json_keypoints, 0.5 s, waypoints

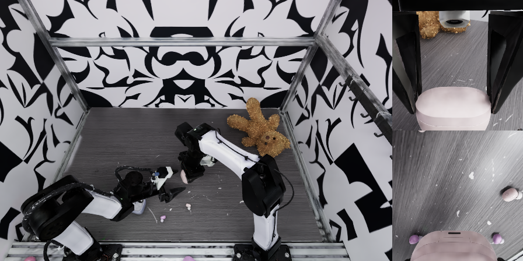R 266 -30 126, -11 23 -97, -91 -41 1, 59. L 245 3 116, 40 -89 -20, -91 -41 -1, 78. Camera -116 -61 891, 62 -1 -78, 0 -100 1
{"right": {"points": [279.2, -58.4, 241.8, 301.5, -14.2, 125.6, 229.7, -46.4, 126.3]}, "left": {"points": [196.2, 110.7, 139.5, 200.2, -16.6, 115.3, 289.2, 23.5, 116.4]}}

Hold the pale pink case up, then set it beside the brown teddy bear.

{"right": {"points": [279.0, -58.8, 241.5, 298.9, -15.4, 125.5, 231.8, -45.6, 126.0]}, "left": {"points": [207.4, 93.6, 132.9, 212.4, -32.9, 106.2, 300.3, 7.6, 106.3]}}
